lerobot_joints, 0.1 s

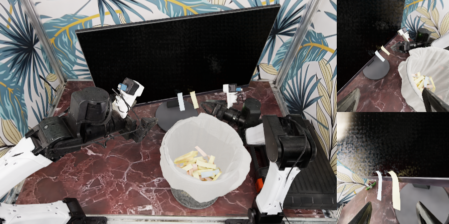R joints 2 105 42 62 -54 32, 423 -151 176, 55 83 -2, 69 -47 -56, 63. L joints -52 56 71 -37 -6 -2, 219 66 361, 65 -65 -40, -71 -71 0, 92. Camera -208 -12 867, 65 1 -76, 1 -100 0
{"right_j1.pos": 1.8, "right_j2.pos": 104.9, "right_j3.pos": 42.3, "right_j4.pos": 61.9, "right_j5.pos": -53.8, "right_j6.pos": 32.3, "right_grip.pos": 68, "left_j1.pos": -51.6, "left_j2.pos": 56.3, "left_j3.pos": 70.6, "left_j4.pos": -37.2, "left_j5.pos": -6.1, "left_j6.pos": -2.0, "left_grip.pos": 99}

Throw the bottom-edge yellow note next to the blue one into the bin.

{"right_j1.pos": 2.6, "right_j2.pos": 107.2, "right_j3.pos": 41.2, "right_j4.pos": 65.5, "right_j5.pos": -53.0, "right_j6.pos": 33.1, "right_grip.pos": 70, "left_j1.pos": -51.6, "left_j2.pos": 56.3, "left_j3.pos": 70.6, "left_j4.pos": -37.2, "left_j5.pos": -6.1, "left_j6.pos": -2.0, "left_grip.pos": 100}
